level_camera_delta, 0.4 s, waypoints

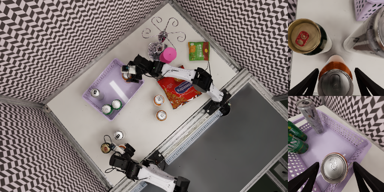R -101 1270 314, -77 64 -7, -7 1 100, 80. L -137 1289 -153, -33 89 32, 69 -1 73, 84. Camera 1382, 0 99 14, 100 0 0

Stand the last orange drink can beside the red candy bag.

R494514499501502501499 L500499498499500500501
